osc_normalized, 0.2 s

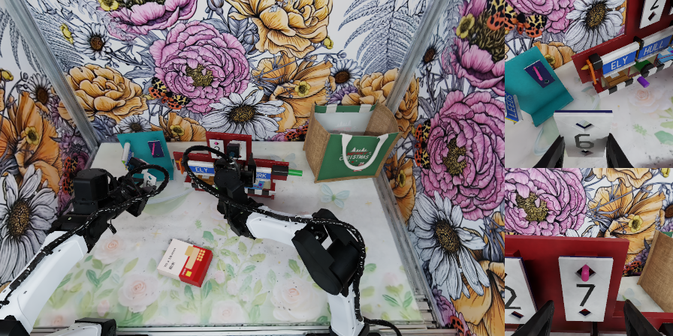R 459 -30 242, 99 -13 -2, -13 -99 2, 64. L 367 231 220, 81 -35 -47, -49 -85 -19, 39. Camera -135 -58 885, 65 -1 -76, -1 -100 1

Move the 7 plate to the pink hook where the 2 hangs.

[0.010, -0.004, -0.008, 0.006, 0.004, -0.008, -0.35, 0.002, 0.001, 0.000, 0.000, 0.000, 0.000, 0.39]
